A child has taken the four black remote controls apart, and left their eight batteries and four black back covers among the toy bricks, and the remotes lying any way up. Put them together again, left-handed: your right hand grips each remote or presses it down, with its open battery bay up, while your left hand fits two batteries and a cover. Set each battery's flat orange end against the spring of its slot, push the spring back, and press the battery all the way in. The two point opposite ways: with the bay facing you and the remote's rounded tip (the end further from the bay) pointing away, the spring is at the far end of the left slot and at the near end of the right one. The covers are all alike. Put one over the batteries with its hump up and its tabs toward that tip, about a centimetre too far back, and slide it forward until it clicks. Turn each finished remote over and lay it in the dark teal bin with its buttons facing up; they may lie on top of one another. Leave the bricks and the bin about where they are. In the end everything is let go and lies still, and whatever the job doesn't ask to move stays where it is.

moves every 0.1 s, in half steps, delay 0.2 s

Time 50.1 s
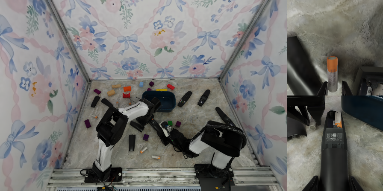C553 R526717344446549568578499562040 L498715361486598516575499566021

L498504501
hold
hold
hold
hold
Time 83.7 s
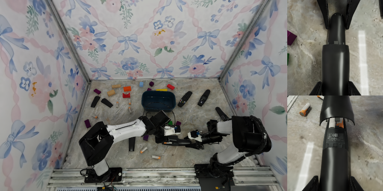C553 R564717324413549499500501600040 L536699326557582499500499400037

R498498505
R500498504 L495508496500504500490
R500498504 L493514492501508497490
R500498504 L492524493501508497490
R498498505 L495534496502508499490
R498498505 L500530500502506499490
R500498504 L504528503503506498490
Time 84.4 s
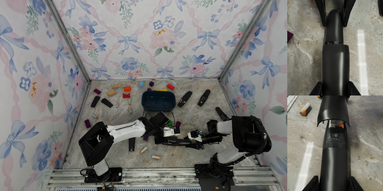C553 R564717325413549499499500600040 L535702324557582497499498400037

L503532501
L500538500
L500542500
L500544500
L499546498
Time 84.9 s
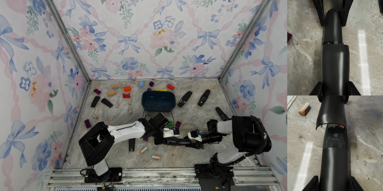C553 R564716325413549500499499600040 L536703325559581499498500400037

L498546501
L498544501
L498544501497502504490
L499544503
L499544503498502505490
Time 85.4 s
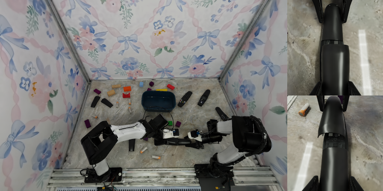C553 R564716325413549500499499600040 L536707325558581498497500400037

L497542502497502506490
L496536500498502505490
L496532500
L496530500
L496530500
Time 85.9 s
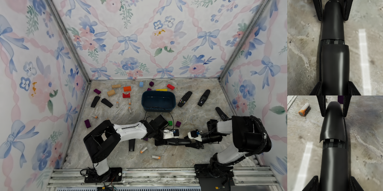C553 R564716325413549500499499600040 L536709325558582498497499400037

L493530499
L493530499498502505490
L493528499498502505490
L491524496497500506490
L490516494496500505490
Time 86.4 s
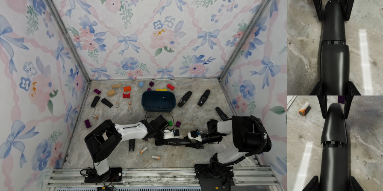C553 R564717325413549500499499600040 L537710326558581498497500400037

L487514493497500506490
L487514493497500506490
L487514493497500506490
L487512493497500506490
L490512494497500506490
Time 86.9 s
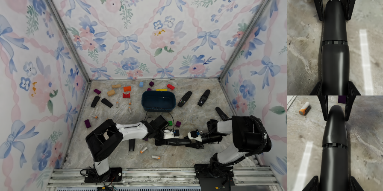C553 R564717325413549500499499600040 L537711326559581498497500400037

L490510494497500506490
L491510496497500506490
L491510496497500506490
L491510496498500505490
L491510496
L491510496
L491510496
L491510496
L491508496
L491508496
L493508495
L493508495
L493508495
L493508495
L493508495
L489516504496498509490
L485526510497496515490
R498498501 L494520510497498511490
R497498499 L504512507498498505490
R496496500499500503490 L519500505503500496490
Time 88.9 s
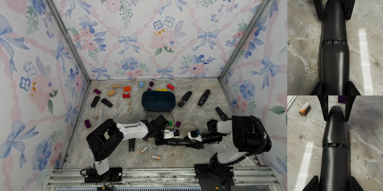C553 R564717325413549500500500600040 L537711326557582496495499400037

R495494498 L534490504504502491490
R489490497499500507490 L556488485502510483490
R484486493500500512490 L578488468497518474490
R484486493500498512490 L580488467499518473490
R478482489498498517490 L597488444495526466490
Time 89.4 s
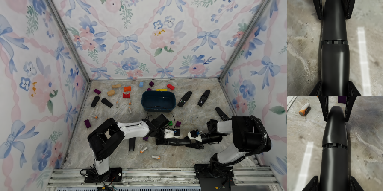C553 R564717325413549499500500600040 L537711326556583495495497400037

R474478487497498520490 L616482424493536458490
R474478487497498520490 L617478421494536456490
R500500500500500500490 L500500500500500500490
R500500500 L500500500500500500490
L497496504
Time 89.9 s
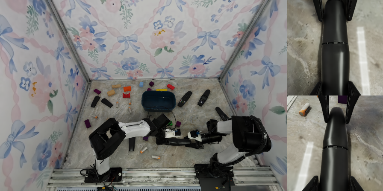C553 R564717325413549499499500600040 L538711326555583495495497400037

hold
L497504502
L496510500502500499490
R500498500 L493516499501500502490
R500498500501502502490 L489520501502498503490
L487524501
L488524500
L491520500
L492518502
L492518502
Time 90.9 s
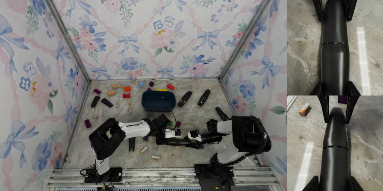C553 R564717325413549499499500600040 L538711326555583495495497400037

L492518502
L492518502
L492518502
L492518502
L492518502
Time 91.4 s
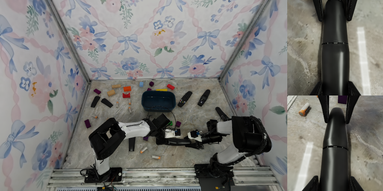C553 R564717325413549500500500600040 L538711326556583495495497400037

L492520502
L492520502
L492520502
L492520502
R496496500 L509504500500502500490
R495494498500498504490 L527490494496508497490
R489490497499498507490 L548492475494516490490
R485486494500498512490 L569490464493522479490
R485486494500498512490 L572490460494520473490
R479482491500496516490 L594486443491528464490
R475478489499496519490 L616484424489536456490
R475476489499496519490 L621480421490536453490
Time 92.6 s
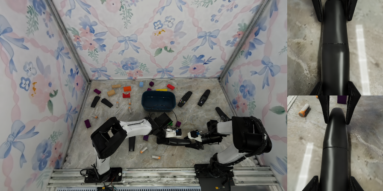C553 R564717324413549500501501600040 L539711326553584493493496400037

R475476489499496519490 L619474422492536452490
R475476489499494519490 L617474423491536450490
R480480493500496516490 L594480443492526461490
R485484497501496511490 L570486461495518471490
R486486496501496511490 L568486462495516471490
R490488499502496508490 L549490473496512477490
R493490499501496506490 L533498482497506486490
R494492501502496503490 L521502488497502490490
R497494502 L517502493498502492490
R497494502 L509508495499500494490
R497496504503496501490 L503512496499498498490
R497496504 L498516497498498501490
R499496503 L492518498497496504490
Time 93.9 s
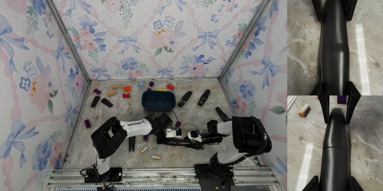C553 R564717324413549501501501600040 L539711326553585492493496400037

R500496504 L488522500498496505490
R500496504 L484524500497494506490
R500498504502498499490 L480528497498494508490
R500498504 L477528497496494509490
R500498504 L481526499498494508490
R500498504 L484524500498494508490
R500498504 L483524498498494508490
R500498504 L481524499499494510490
L481526499499494510490
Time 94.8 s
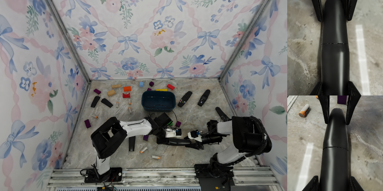C553 R564716324413549500501501600040 L539711326553584492493495400037

L481526499499496510490
L480526497499496510490
L480528497499496510490
L480528497497496511490
L480526497499496510490
L480528497499496510490
L479528496497496511490
L480526497499496510490
L480528497499496510520
L479528496497496511520
L480526497499496510518
R507510496499500494490 L512490509503496494500
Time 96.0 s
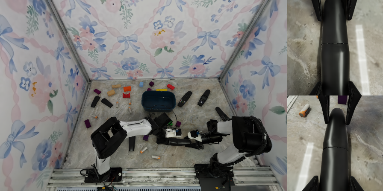C553 R563715325411546500500499600040 L534716325547588491494492400055

R509516495498500492490 L514492508503496494500
R508516493497500490490 L514492508503496494500
R508516493497500490490 L506478510503498494500
R506514494498500492490 L500466512502498495500
R506504494495500491490 L483444523510498485500
R507492496495500491490 L467424535517498477500
R506464515490506490490 L459406546530502463506
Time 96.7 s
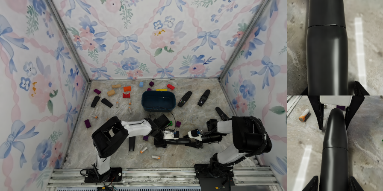C553 R563714326411546501500498600040 L532716325545589490494492401056

R504442537480514488490 L475390558543506449506
R501434552472522490490 L500378566550512438506
R497440552465528494490 L520372573552514430500
R496456541460528497490 L535374575552516430500
R494458547460528502490 L532376574553516431500
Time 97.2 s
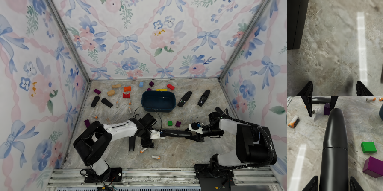C553 R564704335413549508507497600040 L514713326547588495495497400063

R494454558463530507490 L525372573558518431500
R492454559468528509490 L524372571557516434500
R484452562469528515490 L517366575561516432507
R476446564470526521490 L513364577565518432507
R475450558477522520490 L513370573563518437500
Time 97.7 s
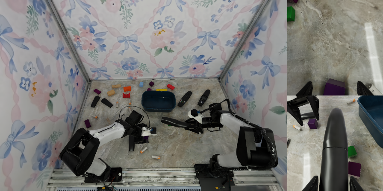C553 R563694346414548515526517595040 L506707332565576505493512401067

R459448546477520524490 L504364573570518436500
R444448531476518527490 L494360576576520435500
R453458522483514523490 L502368565567518444500
R472468516493510516490 L518376554562518454500
R471472509493512516490 L508376555566518454506
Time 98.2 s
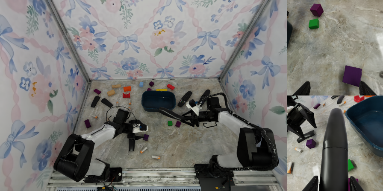C553 R556688352411542518534535587040 L499702339578561514496527404070

R457476501490512519490 L484374566573516450506
R459478496494508517490 L481380565569512455500
R454470503495512516490 L481388572573512459500
R450466509495516516490 L479398578576512464500
R456470508501514513490 L482408570569510468500
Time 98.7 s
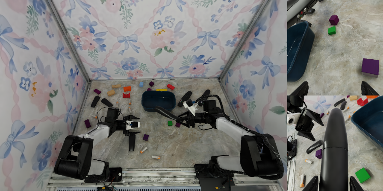C553 R549685350408535519535549580040 L493696345587545522501542409076

R452468504502512512490 L499416560567506476500
R446464498504510511490 L525422548565506482500
R445464492506508510490 L530428545560504485500
R465468503466522517490 L539434545557502484500
R488474523425538521490 L547434547557498484500
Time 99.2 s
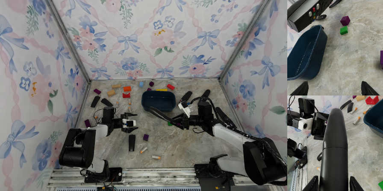C553 R539683344406529515531560574040 L490697352590534528506553416076

R497480531396548523490 L556436547555496483500
R499484528392546524490 L558430548553494484500
R498486526409540521490 L549418551552494482500
R499486523417538519490 L542410550549496482500
R499486523426534518490 L538408548547496481500
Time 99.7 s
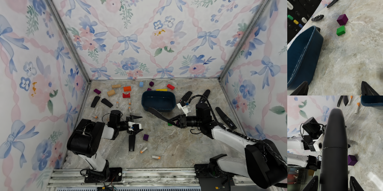C553 R536680343405528516532591526040 L498704352590532529506558418076

R499486523435532515490 L537410541545498482500
R499486523446528514490 L536410540542500481500
R499484523465524511490 L530408541542500481500
R498486522460526511490 L529406536539504480500
R498486522450528514490 L533402534541506479500
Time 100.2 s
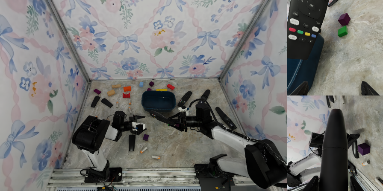C553 R536680343406529516524593472040 L502705353589532532507560420076

R498486522440530515490 L535400531540508478500
R498484522448528513490 L535402531540508478500
R497482523471522509490 L529400532540506478500
R497482523492516507490 L524398535541506479500
R497482523505512504490 L522398536541504479500
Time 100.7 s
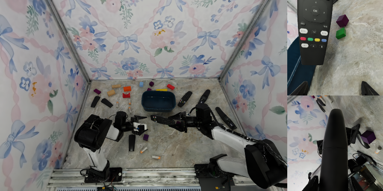C553 R536681343406530516512575435040 L504706353590532530506559420076

R498482522513510502490 L522400536541504479500
R498482522517508502490 L521400534541504479500
R498482522519508501490 L518406529539504480500
R497484520519506501490 L513418520534504483500
R497486515514506501490 L511436512527504487500
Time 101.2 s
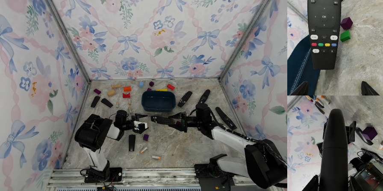C553 R536680344406530517509570429040 L506703355591528531507563422076

R499490510512504500490 L508456510520504491500
R498492505507502501490 L506472506515502494500
L500484504510500497500
L499490503506500499500
hold
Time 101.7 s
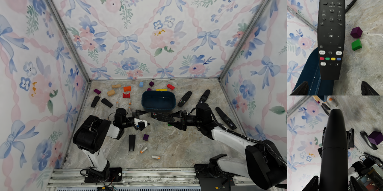C553 R536678346407528522506575434040 L507694357593519532510570430076

hold
hold
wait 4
L500504500
L500504500
L500504500
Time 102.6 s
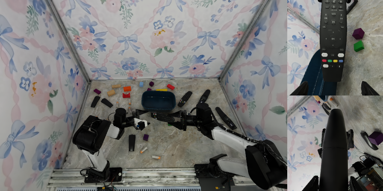C553 R536678346407528523506575434040 L508693357593518532510572431076

L516506512500496500500
L529506523503494501500
L537508530503492501500
L524512528500490500500
L521514521497492499500
L519512517497494499500
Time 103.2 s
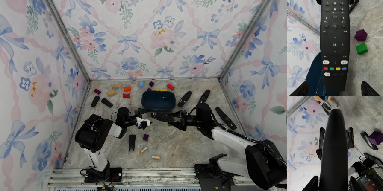C553 R536678346407528523506575434040 L512693359593517532509574433076

L524510514497498499500
L522510511
L519512510496498497500
L518514508
L519514510495500498500
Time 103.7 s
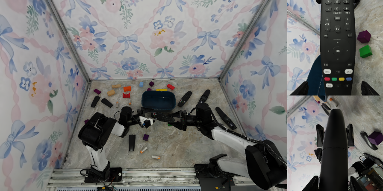C553 R536678346407528522507575434040 L516693360593516532510575434076

L515512510
L509510509
L505514504
L502516503494498501460
L502516503494498501460
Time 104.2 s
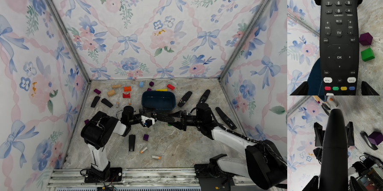C553 R536678346407528522507575434040 L518692361594515531509575435076

L502516503494496501460
L501510506496496500460
L501508506497496499460
L500506504497496499460
L498504505
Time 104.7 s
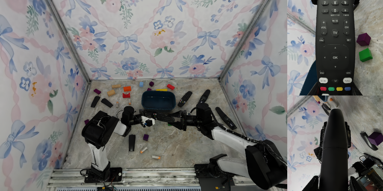C553 R536678346407528523507575434040 L519694361594516530509574433040

L498502505
L498502505
L498502505
L498502505
L498502505
L498500505
L498500505
L498500505
L498500505
L498500505
L498500505
L497500504
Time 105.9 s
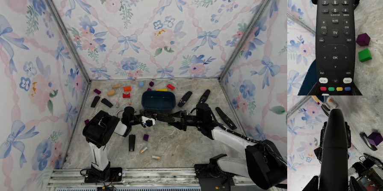C553 R536679346407529523507574434040 L519694361594516530509573433040

R499496498501498502526 L497500504
R499498498501498502526 L497500504
R499498498501498502524
R506510506495506496500 L504494486503510498490
R508518510492508493500 L507488480505516497490
R508520510492508493500 L508488477505516497490
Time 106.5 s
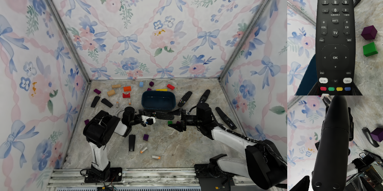C553 R535676345405524519507577437064 L518696364591518538514572432040

R508518510494508494500 L508488477505516497490
R519512501493504495500 L509490479505516497490
R529504491492500498500 L507490484503512498490
R553500489492506498500 L505490493501506502490
R568492487494512497500 L501492502497498506490
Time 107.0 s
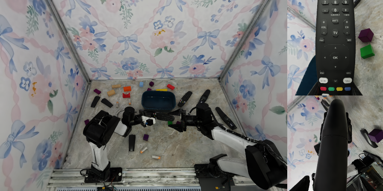C553 R536678345406527520507574434064 L519696362593517534511572432040

R577498489487522493500 L500486509494494510490
R577512487479528491500 L503476517493490513490
R576526488469534490500 L503472521493488516490
R578534488466538489500 L503478521489486517490
R580540492464540488500 L499486519485486522490
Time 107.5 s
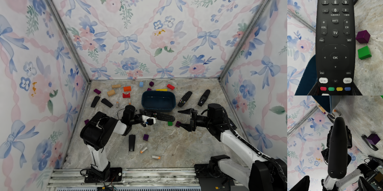C553 R550676346411531534498571429064 L519694362592522532508571430040

R581542494464542488500 L498490517481484524490
R580540496465542487500 L497488515482484526490
R579534497467542486500 L497486515481484527490
R580526499470542487500 L495484516480484530490
R582522500472542486500 L494484517478484531490
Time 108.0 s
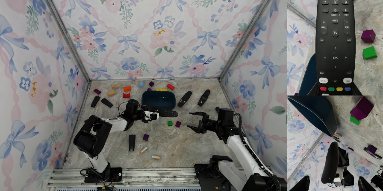C553 R568682347428547552477554419064 L521688365587535535503566425040

R582520500472542486500 L491482517477484533490
R581520498472540486500 L487480514476484534490
R580522496472540486500 L485478515475484537490
R583524497470540487500 L481478515473484538490
R582524495469542490500 L477486520470484542490
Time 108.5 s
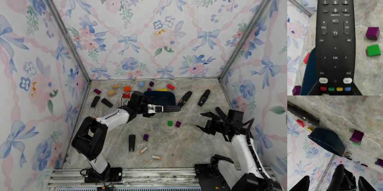C553 R583685348447560560459544420064 L522683369579550535499558419040

R583522497469542490500 L472504520465484545490
R582520495471544489500 L466524521461484549490
R583520497471544489500 L458532519457482551490
R585520496471546489500 L451534518459482550490
R588518497469548490500 L448532518461484549490
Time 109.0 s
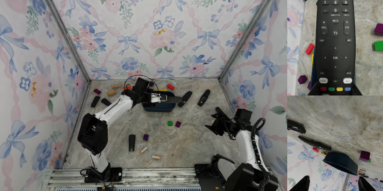C553 R599690349468573560441534427064 L522673377566568533496547412040

R587518495469548490500 L447536511463486548490
R587516495470548491500 L443538513464486545490
R591518495472548490500 L441542510466486542490
R596520495472548490500 L443542509470486540490
R599520497476544493500 L447554511476486534490
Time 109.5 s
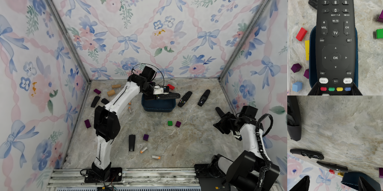C553 R615693349489585552424527441064 L520674385547585525494531405040

R600518499478538494500 L451564516482486529490
R591516502483532494500 L453568515486488524490
R581516505488522495500 L460568515487490521490
R569516505494516497500 L470560512488492516490
R561516503496512497500 L476554506487494514490
